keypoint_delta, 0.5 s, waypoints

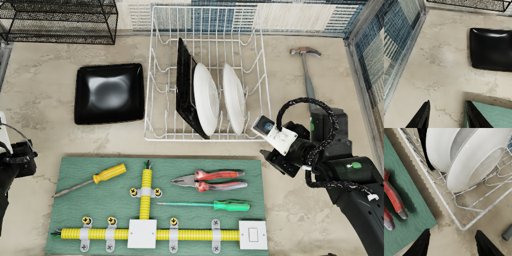R 206 718 292, -38 76 53, 54 -27 79, 57. L -377 706 273, -14 66 74, 98 -1 20, 44. Camera 881, 2 91 42, 100 -2 0

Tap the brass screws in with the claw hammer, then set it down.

R578534606522451597566464530 L500500500505500501496500499
